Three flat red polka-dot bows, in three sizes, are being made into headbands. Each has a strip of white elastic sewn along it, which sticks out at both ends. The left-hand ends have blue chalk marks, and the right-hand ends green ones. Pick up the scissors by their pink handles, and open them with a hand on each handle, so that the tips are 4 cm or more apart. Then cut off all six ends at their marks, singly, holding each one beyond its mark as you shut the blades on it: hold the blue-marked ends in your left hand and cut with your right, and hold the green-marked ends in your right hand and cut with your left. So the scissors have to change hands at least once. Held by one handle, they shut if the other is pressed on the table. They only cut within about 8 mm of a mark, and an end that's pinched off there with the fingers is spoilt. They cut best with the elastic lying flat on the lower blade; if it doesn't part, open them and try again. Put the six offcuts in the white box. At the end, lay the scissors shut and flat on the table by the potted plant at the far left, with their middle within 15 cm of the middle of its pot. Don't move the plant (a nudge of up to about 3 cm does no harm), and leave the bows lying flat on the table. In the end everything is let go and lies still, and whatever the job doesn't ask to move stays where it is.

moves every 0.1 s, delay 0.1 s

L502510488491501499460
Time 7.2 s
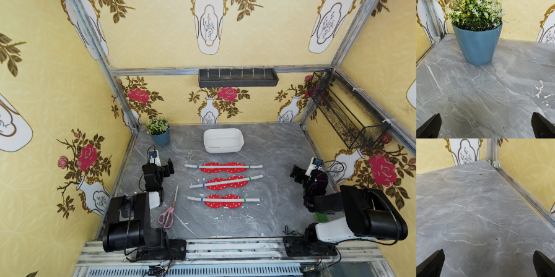C549 R621693367530536588593507465094 L435684375487533594599496515094

L503520477482501498460
L506520454471502497464
L508519436463504496484
L509513422457505497492
L511512414453507497500
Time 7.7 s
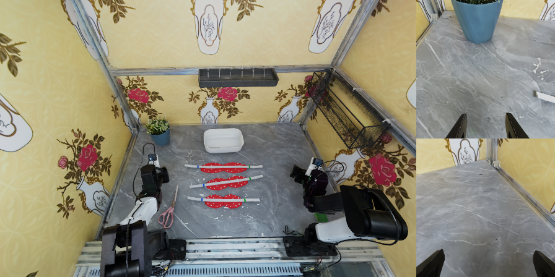C549 R621693367530536588593507465094 L436684363489551585599497515040

L513521407447508497500
L514526400444509496500
L514529400445509496500
L513528403448509496500
L512530412452508497500
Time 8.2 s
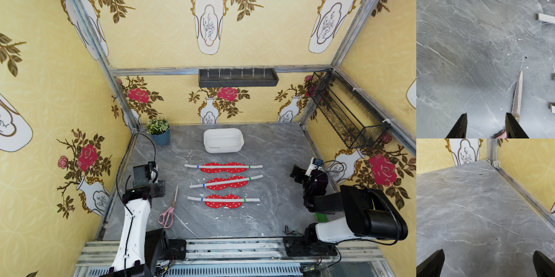C549 R621693367530536588593507465094 L439686336495588548600501508040

L509531422456507498500
L506527444466506499500
L503522462475505499500
L502514475484503500500
L501507483490502500500
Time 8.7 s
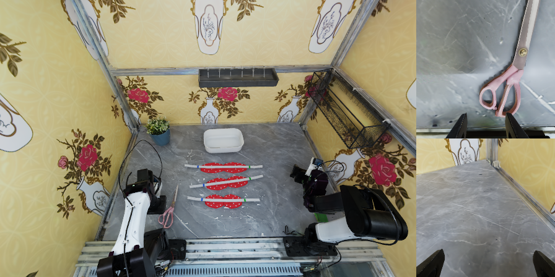C549 R621693367530536588593507465094 L441696316500600507600500502040

L501502488495502501500
L501502489495501500500
L501502489495501500500
L501502489495501500500
L501502490496501500500
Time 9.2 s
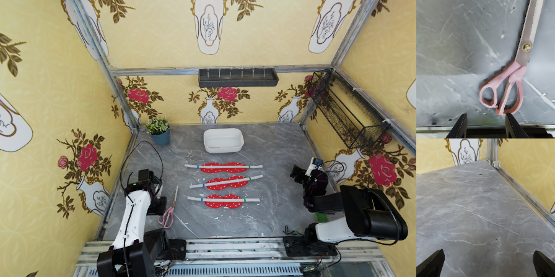C549 R621693367530536588593507465094 L441697314500600504600500501040

L501501492497501500500
L501500495
hold
hold
hold
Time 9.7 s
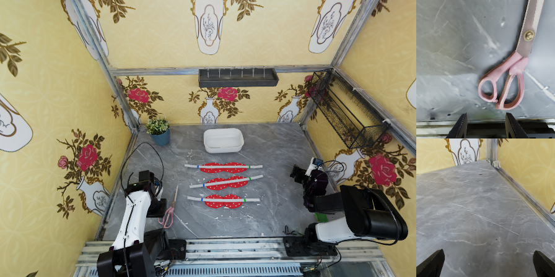C549 R621693367530536588593507465094 L442697312500600500600500501040

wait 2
L500505501
L500510501
L499518501
L499524503
L499522505
L498517507
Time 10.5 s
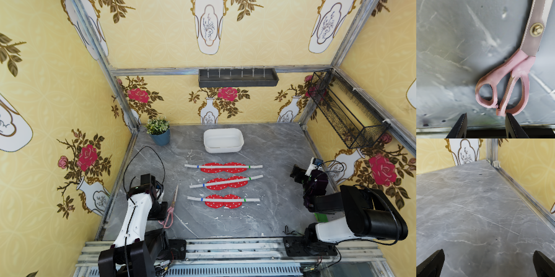C549 R621693367530536588593507465094 L442703310500600499600500500040

L497514510503501501500
L498515509
L498515507
L498513507
L498508507503500500500
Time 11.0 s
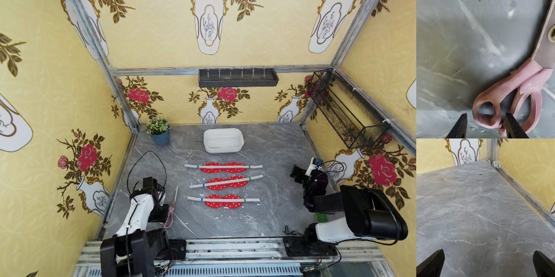C549 R621693367530536588593507465094 L442709310500600498600500499040

L498505507
L499503506
L500502504
L500502503
L500501502
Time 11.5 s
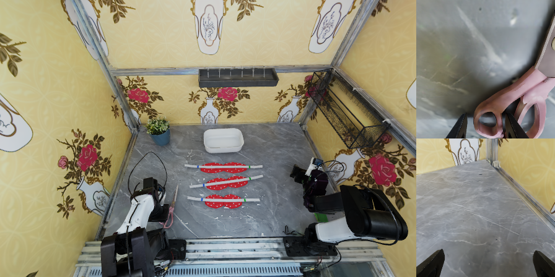C549 R621693367530536588593507465094 L442711311500600500600500498040

L500501502
hold
hold
hold
hold
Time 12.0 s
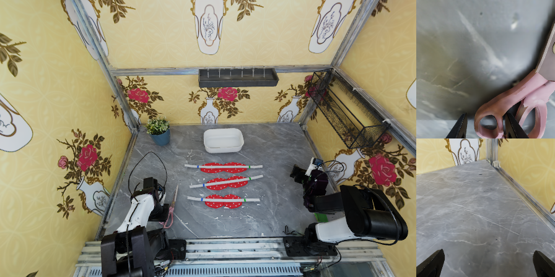C549 R621693367530536588593507465094 L442711312499600500600501498040

hold
R500500500500500500460 L500500499500499500461
R500500500500500500460 L500500499500499500461
R500500500500500500478 L500500499500499500473
L500500500500499500473
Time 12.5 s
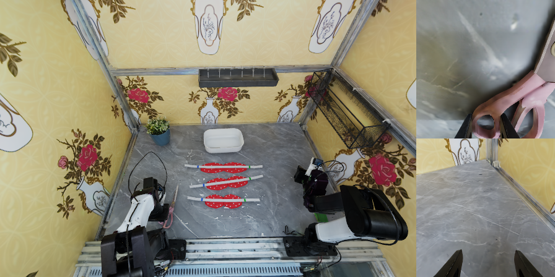C549 R621693367530536588593507465055 L442711312500600501600500498028

L500500499500499500473
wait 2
R500502499499500500500
R500504498497500501500
R492500494495499503500 L500493498499500500490
R485494492493497506500 L501487495498500500490
R463477491496495512500 L502469499499500499490
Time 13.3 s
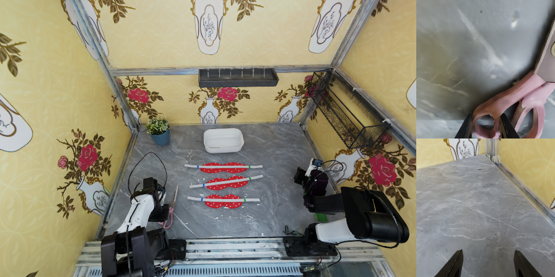C549 R620694366529540587594507465054 L442711311500600500600500499028

R445469491497493517500 L503452505501499499490
R427470488497491521500 L517445518502496494490
R423476485495493523500 L533449521501493488490
R422486481491494523500 L558464525497492479490
R424488481491496522500 L575474531495489472490
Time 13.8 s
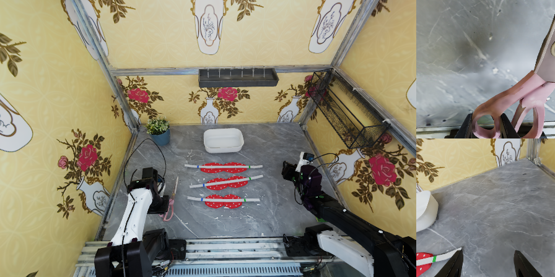C549 R592677364504539592595528484054 L446695316504600503600496501028

R426487481492497521500 L586479543497488467490
R427485483493498521500 L592478554500486465490
R426485485494498521500 L593474560503485465490
R424483487496497521500 L595472561504486464490
R421484488497497522500 L584474552503488467490
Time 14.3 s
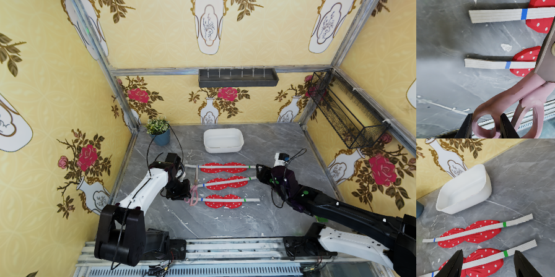C549 R556672356478546586586550495054 L476691330537593497592464512028

R418483490498496523500 L573476543501490470490
R418484493499496525500 L553478533502493477490
R419484495500496526500 L538478526503496483490
R430494497501498522500 L526480519504498488490
R439502497501499518500 L519482515504500491490
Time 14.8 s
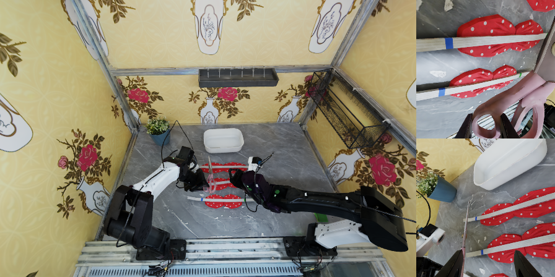C549 R523673350459545579574567500054 L495689340558582501579444524028

R453506498502501514500 L515485512504501493490
R461506499503502511500 L514486511504502494490
R472498501504502509500 L513486511505502494490
R480493502504503508500 L513486511505502494490
R488488503503503507490 L511488509505502495490
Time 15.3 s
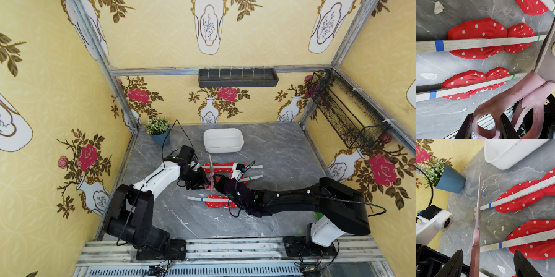C549 R508682348454543578568573500054 L497687342560580502577441525028

R491488503503502506490 L507493505503502497490
R493490502502502504494 L503497502
R494492502502501503500
R495493501502501502500
R495494501502501502500
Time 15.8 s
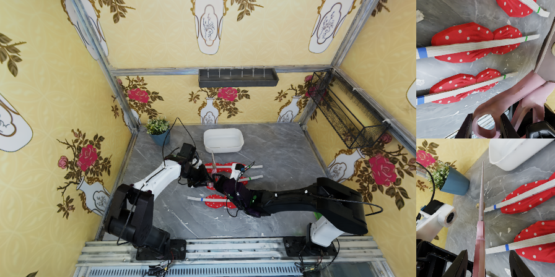C549 R506680349453540579565576501044 L499685344563577504575438522028

R496494501
R497496501
R499498501
hold
hold
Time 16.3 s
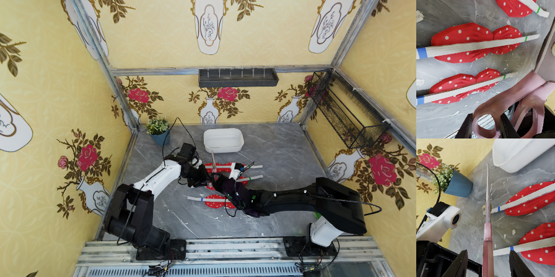C549 R505678349453538580564577501044 L499685344563577504575437522028

hold
R499501499500500499460
R499501499501501499460
R498501499501501499477
R498500499500501499491
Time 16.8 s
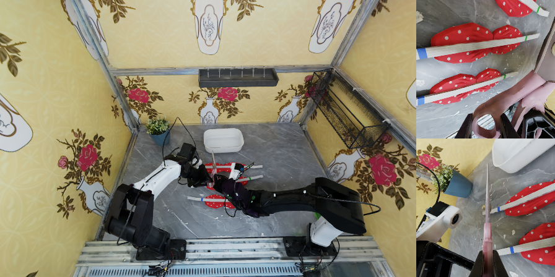C549 R505678349454537580564577501009 L499685344563577504575437520028

R498500499500500499491
R498500500500500499491
R499500500
R499500500499499499491 L500501500
R499499498496494500491 L497503502504504500490
R499498497492489500491 L495505503508508500490
R504494499488484500491 L492508505512514500490
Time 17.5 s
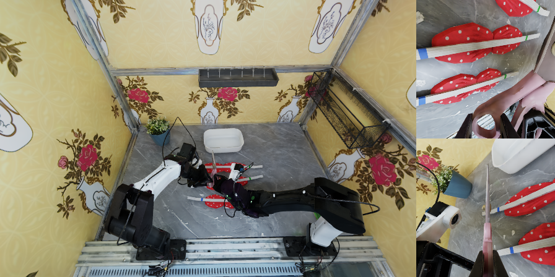C549 R505679349454538580564576501009 L499685344563578503576438520028

R506492499485479499491 L490511507516519500490
R508492499485480499491 L491511507517519500490
R507493498487483499491 L492510506516518500490
R505495496491487499491 L495508503512514500490
R503497496494491499491 L498507501509511500490
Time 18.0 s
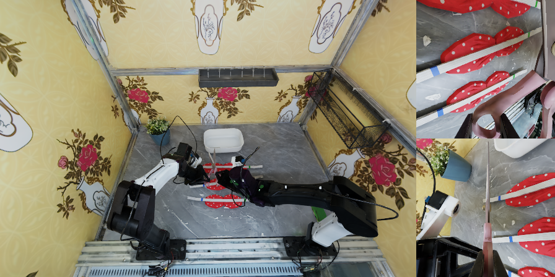C549 R507676350441549564564577501009 L495687346563577504577437500028

R502498495496494499491 L500505500506508500490
R502498496497496499491 L500504500505506500490
R503498496498496499491 L500504500505505500490
R503498496498496500491 L500504500505505500490
R502499496499497500491 L500504500504504500490
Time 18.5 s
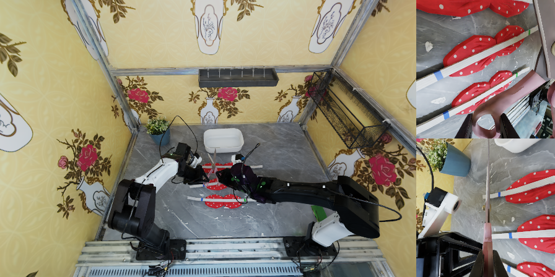C549 R508676350439551560565576501009 L495688347564577504577437494028

R501500497 L500504500503503500490
L500503499
L500503499
hold
hold
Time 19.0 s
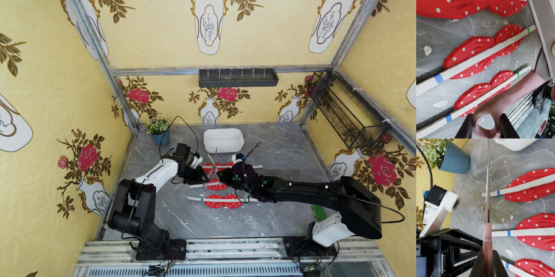C549 R508676350438553558565576501009 L495688347564576505576436490028

hold
hold
hold
L500500500499499501523
L500500499498499501523
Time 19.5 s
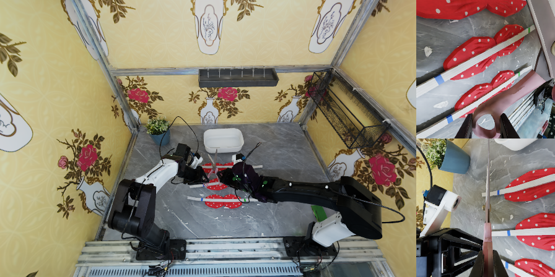C549 R508676350438552558565576501009 L495689347564577505577437489028

L500500499498499500521
R500498502 L497500500497498501500
R499497502 L494497500497498501500
R499497502 L492493499497498501500
R499497502 L485484499
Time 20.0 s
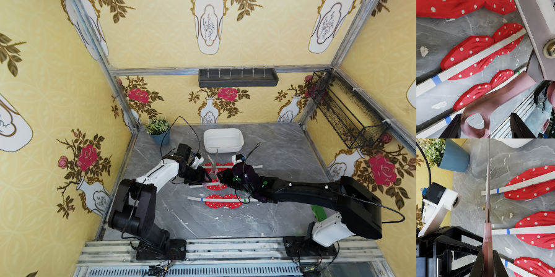C549 R508676349437553557565576501009 L495689346564577504577437488050

R499497502 L479476499
R500497501 L479474499
R499497501 L482474495
R499497490500500498491 L488481493502504499500
R499497479500499495491 L492487492504506499500
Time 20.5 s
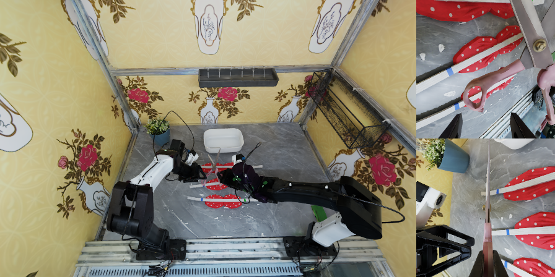C549 R508676350438553558565576501009 L489683348563578504578438489050

R501497458500498490491 L487493489513519500510
R505496443499498485491 L481495486521531500510
R508495432500498482491 L470501479529546501506
R510497428500499479491 L463506472535557502500
R513498429500501478491 L462516464536563504500
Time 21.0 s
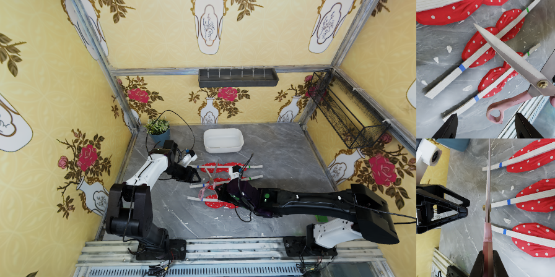C549 R505674328440559553574567508009 L481683346561579502571446454060

R516500431501503477491 L462525458536566505500
R517503433502504477491 L478536460536567507500
R517509435503504476491 L493542467538566507500
R517518443504504476491 L509538476533558506500
R518522451505504478491 L518530487529548504500
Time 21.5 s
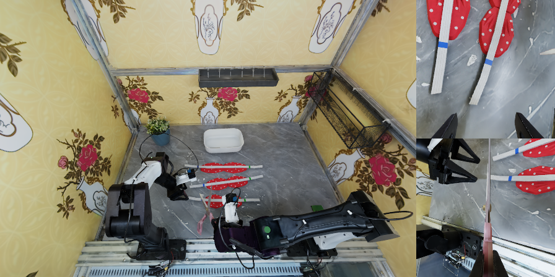C549 R502671294447570548584553515009 L472696333554584492516480403060

R520523473505505482491 L515522498521530502500
R520522490506505485491 L509520502513515501500
R519515505506505489491 L503521502506506500500
R515508509506505492491 L501523501
R512503509505504493491 L500522498
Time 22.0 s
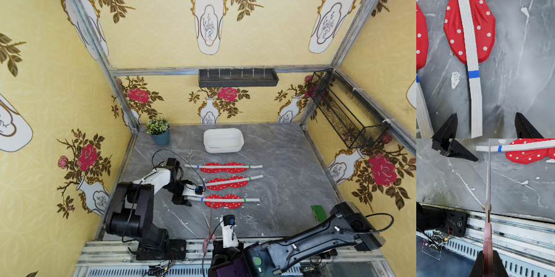C549 R504678281457577548590541515009 L477705332549587493482502402060

R511503508505503493491 L499517496
R510503508505502493491 L499510496499499500482
R510503508505502494491 L499506496498499500482
R509503507505502494491 L499504494497499500490
R508502506504501495491 L499503492496499500500
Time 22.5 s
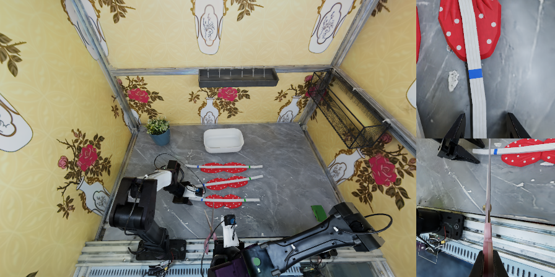C549 R505678282460577551591538514009 L477710333549587495482505402043

R505501504502501497491 L499502491496499500500
R503500502 L499502491496499500500
L499502492496499500500
L500501493497499500500
L500501494497499500500
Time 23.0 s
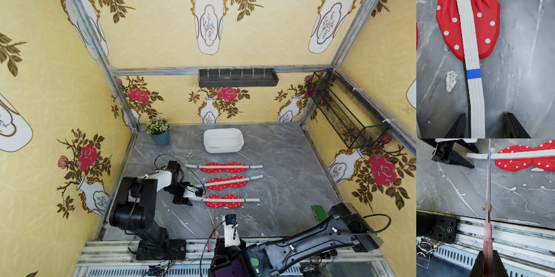C549 R507679283464577553593534514009 L477710333549587494482504402043

L500501494497500500500
L500501494
L500500495
L500500497
hold
hold
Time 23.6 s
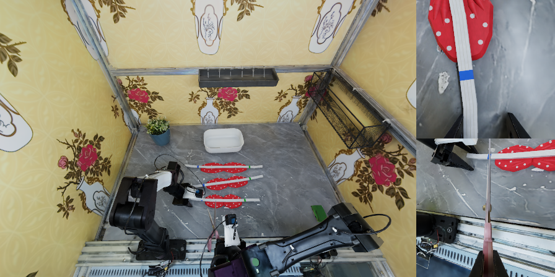C549 R507679283464577553593534514009 L477711331549587492482501402042

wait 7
R496500498500502500491 L500495502
R493501497500504500491 L500489502500499500500
R488502496501508499491 L499481507500498500500
R488505496502510498491 L499472515502497500500
R494505498502508497491 L500477518503498500500
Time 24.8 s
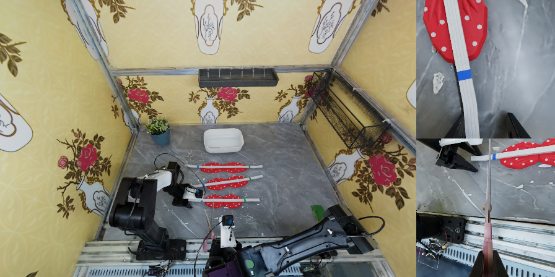C549 R502677282464576554592537509009 L477709330549586490482498402042

R503505500502505496491 L500488515503498500500
R508503501502503496491 L499496507
R508503501503501496491 L499498506
R506503501503500497491 L499497506
R506504500503500496491 L499497506
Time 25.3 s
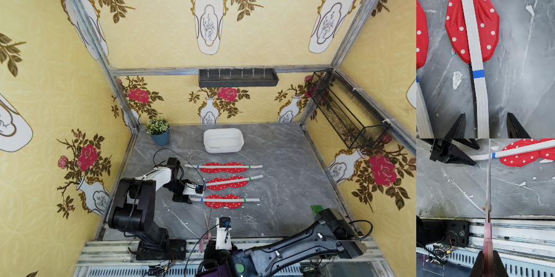C549 R499678281467576555592538503009 L478706333549587492483500401042

R505504500502500497491 L499498506
R504504500501500497491 L499498506
R502501500 L499498506
L499498505
L500498505
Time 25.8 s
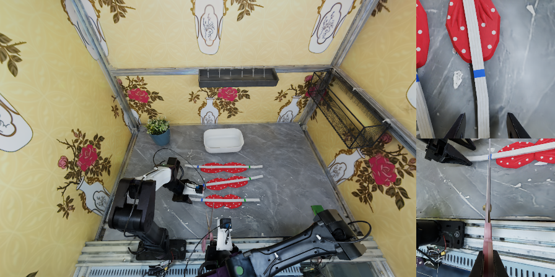C549 R501679281469576557594535504009 L477705334549587492484500401042

L500499503
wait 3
L500502500
L500503500
L500509500500498500500
L499513499
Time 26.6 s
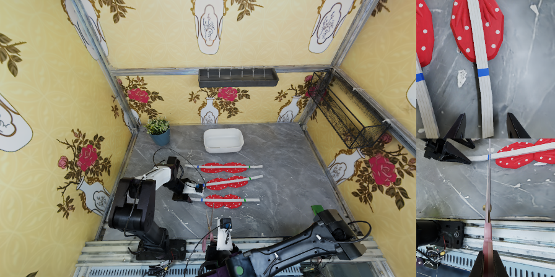C549 R501679281469576557594535504009 L477705335549587493484501401042

L499516498500497500500
L499517496499497500500
L500512497
L500508497
L500505497
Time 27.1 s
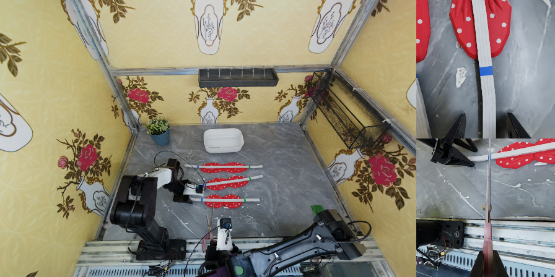C549 R501679281469576557594535504009 L477709335549587494487501401042

L500505495
L500504495
L500504494
L500503495
L500502497
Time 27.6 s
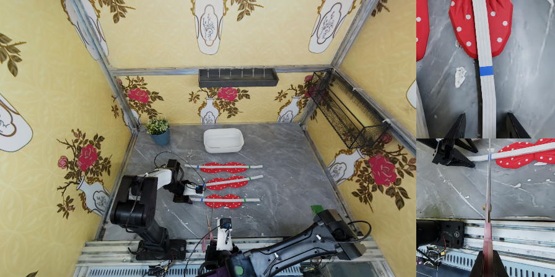C549 R501679281469576557594535504009 L477710335549587495488501401042

hold
hold
hold
hold
R499502501 L500500500500501500460
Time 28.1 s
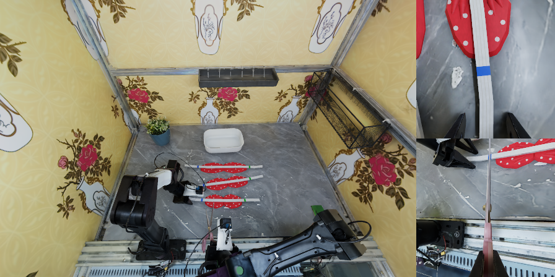C549 R501679281469576557594535504009 L477711334549587494488501401042

R499503502 L500500500500503500460
R497508506 L500499501500504500480
R496513509 L501499501500504500489
R495519513 L500499501500503500489
R496524515 L500499501500503500489
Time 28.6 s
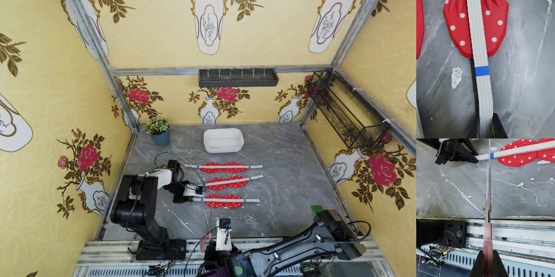C549 R500679281468576556593536504009 L477711334549587494487501401012

R495527518501499497491 L500498500
R494526517 L501497501500502502490
R493526516 L501492500501502507490
R493525515 L501487501502501511490
R495525513500498498491 L501480501503500516490
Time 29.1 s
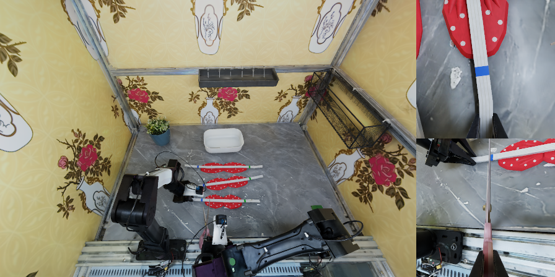C549 R497686287469575558593536504009 L477710334547588492484500401012

R497523511499498497491 L500476501504498519490
R499518507499498497491 L499477501504497517490
R500514505499498498491 L497482501503496515490
R502512503498498498491 L495489501501495510490
R504511503498498497491 L496493501501496506490
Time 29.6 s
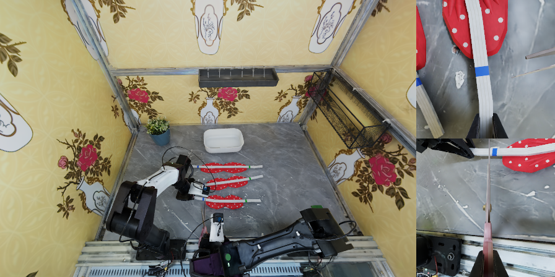C549 R495690289468575558593536505009 L479704334530595495481500402012

R504510503498499497491 L497493503502496503490
R504510503499499497491 L500493504502497502490
R504508503499499497491 L501493504503498501490
R503506501 L502493505503498500490
R502503500 L502494505503499500490
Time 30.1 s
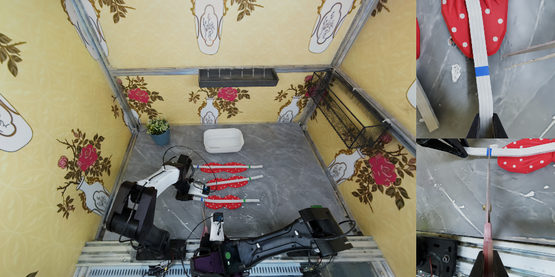C549 R496692290469576557594535505009 L477703333525597494484499401012

R501502500 L502495504
L501498502
hold
hold
hold
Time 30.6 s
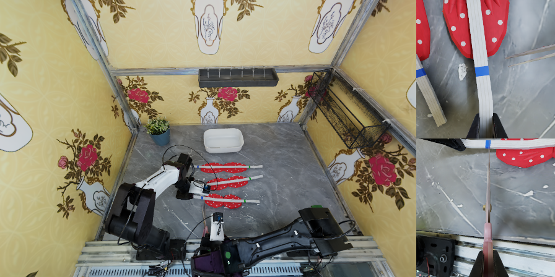C549 R496693290469576557594534506009 L478702335525597497485501401012

hold
R500500503
R499501506
R498502513
R496502519501501500491
R495503525502501501491
R493503527503501501491
R493503522
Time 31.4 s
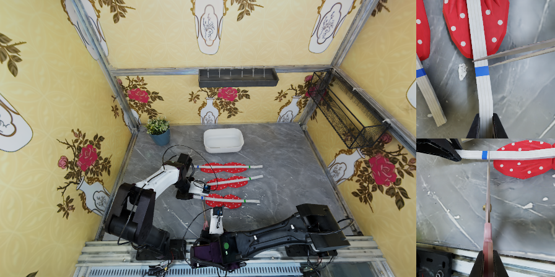C549 R496694297471576558594533503009 L478702335525597497485501401012

R492501517
R493500508503499502491
R493501503504500502491
R494505499508501502491
R494507498511503502491
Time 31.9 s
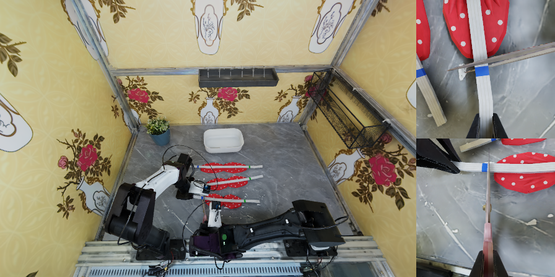C549 R494696303472575560594533504009 L478702335525597497485501401012

R495509497513504502491
R495510494513505502491
R495510494511505502491
R495505496509504503491 L501500498
R495499496505503504491
